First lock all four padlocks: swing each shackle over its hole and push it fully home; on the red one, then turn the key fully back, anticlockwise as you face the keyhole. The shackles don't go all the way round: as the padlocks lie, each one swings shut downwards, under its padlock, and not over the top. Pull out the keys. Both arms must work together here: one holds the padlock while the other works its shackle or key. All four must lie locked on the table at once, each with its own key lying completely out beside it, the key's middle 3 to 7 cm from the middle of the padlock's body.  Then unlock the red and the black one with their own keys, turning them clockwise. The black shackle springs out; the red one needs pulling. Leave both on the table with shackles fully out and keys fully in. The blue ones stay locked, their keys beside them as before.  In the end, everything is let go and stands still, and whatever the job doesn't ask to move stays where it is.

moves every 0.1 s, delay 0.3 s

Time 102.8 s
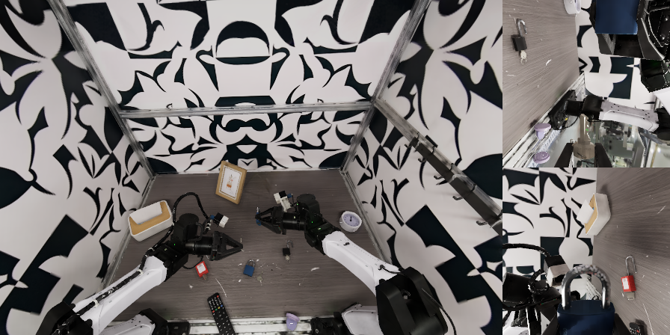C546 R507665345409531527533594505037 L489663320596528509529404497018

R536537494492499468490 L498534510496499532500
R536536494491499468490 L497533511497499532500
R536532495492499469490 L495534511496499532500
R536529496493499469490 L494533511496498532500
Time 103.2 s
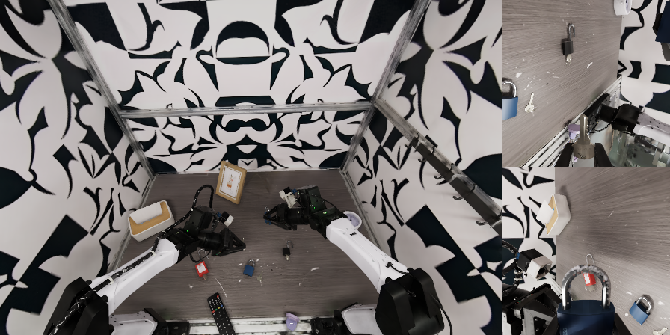C546 R516669348421556527559581505037 L492673324584554507554416500018

R537528496494500469490 L493532510496498532500
R538527496494500469490 L493531509496498532500
R538526497494500470490 L492530509496498532500
R537525497493500470490 L491530509496498533500
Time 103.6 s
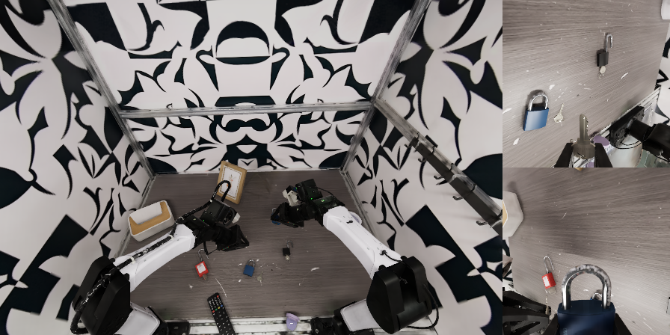C546 R524675351441576526580560504037 L495681330566575507575434500018

R537524497493501469490 L489531508496498533500
R538523496494501469490 L487531506496498534500
R538522496494501469490 L484532504496497534500
R538521495494501469490 L482531502496497534500
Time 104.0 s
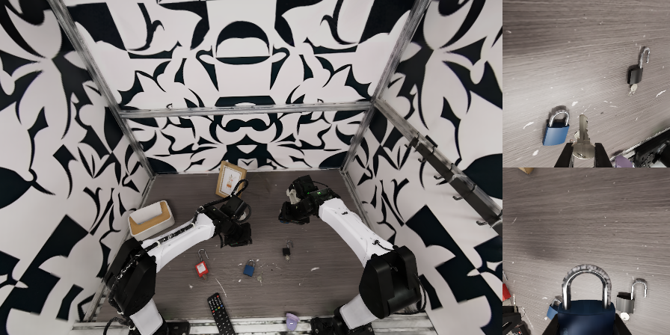C546 R534680355465590527593536503037 L499689335544589507590456500018

R529515493494501477490 L480536504496496529500
R521510489494501485490 L479539505496496523500
R514505487494501491490 L479536504496496518500
R509503487495501494490 L483528508496496513500
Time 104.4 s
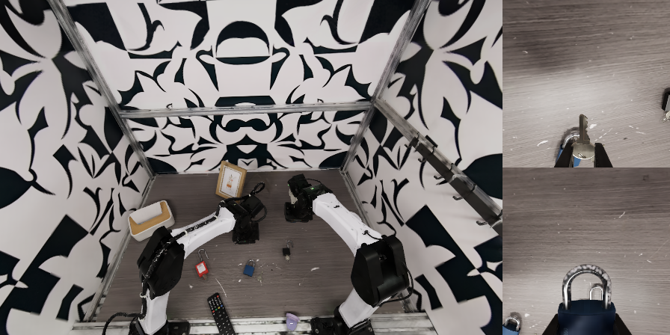C546 R542685358490596527599510502037 L501699339520598507598480498018

R507503487494501495490 L487520512497497510500
R506504486494501496490 L489515515498497507500
R505504487495501497490 L487514513497497507500
R504504490496501498490 L487511506497498507500
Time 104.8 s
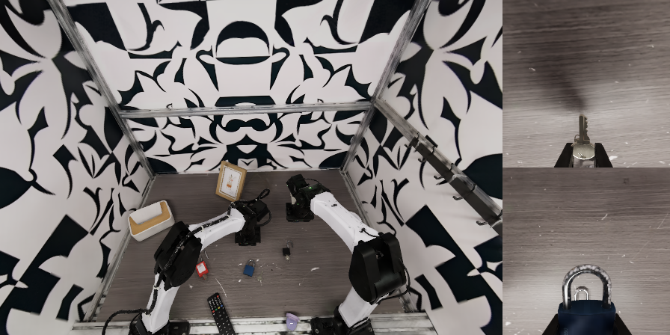C546 R545686359497596527600502502037 L500710341508600505600492499018

R502503493497501499490 L488510504496499507500
R501502495 L488509502496499507500
R500502497 L488509503496499507500
L486510502496498507500
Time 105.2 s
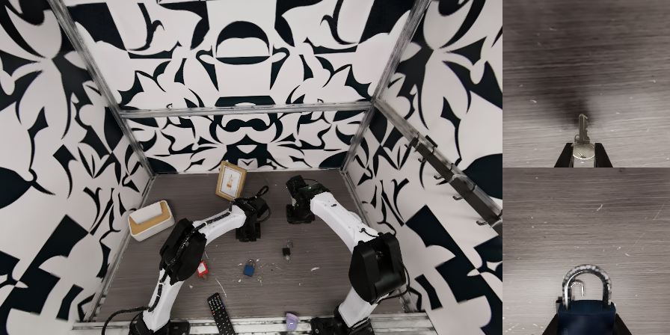C546 R546686356500597523600500502037 L500712347508599506600492500018

L485511502495498507500
L486511503495498507500
L487510501495498507500
L486509496495498508500
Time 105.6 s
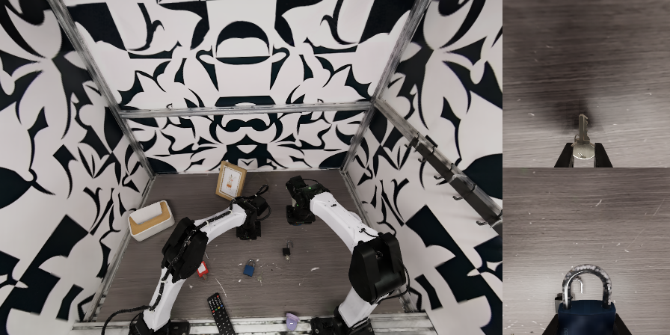C546 R546686356500598522600499502037 L500713349508599507600492500018

L485508493495499508500
L486508492495499508500
L486508492495499508500
L486508492495498508500
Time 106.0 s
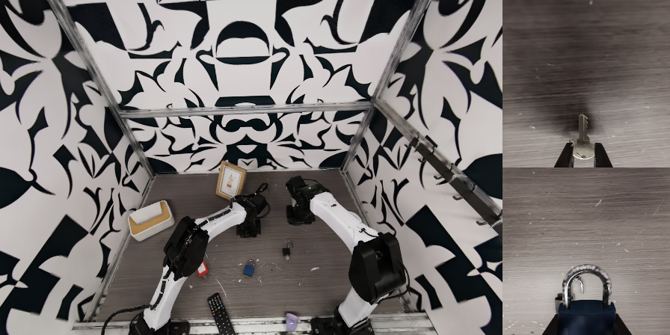C546 R546686356500598522600499501037 L500713352509599508600491500018

L487508492495498507500
L488508492495498506500
L489508493496499505500
L491507494496499504500
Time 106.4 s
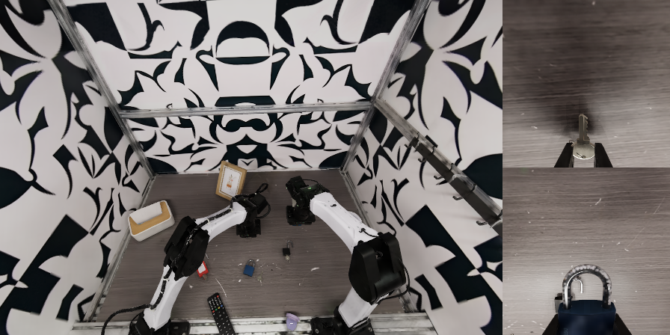C546 R546687355501598522600499501037 L500713352507599507600493500018

L493507495497499503500
L495506496497499502500
L496506496
L497506497
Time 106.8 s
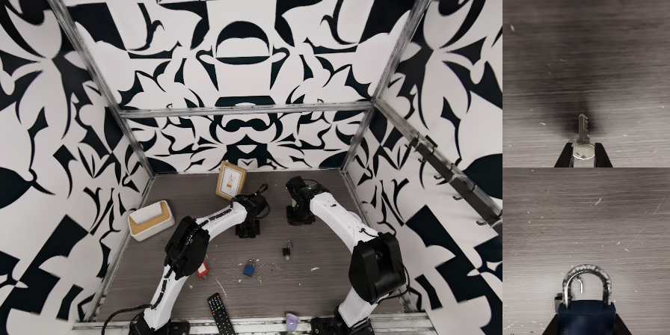C546 R546687355501598522600499501037 L498714351504600506600496500018

L498505497
L498505497
L498504497
L498504497
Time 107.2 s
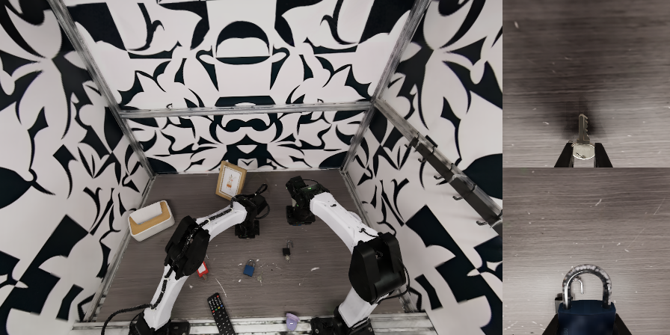C546 R546687356500598522600499501037 L498714351503600505600497501018

L498504497
L498504497
L498504497
L498504497
L498504497
L498504497
L498504497
L498504498499500501528
L498504497499500501528
L500501499500500500517
L505495502
L505496502
L505496502
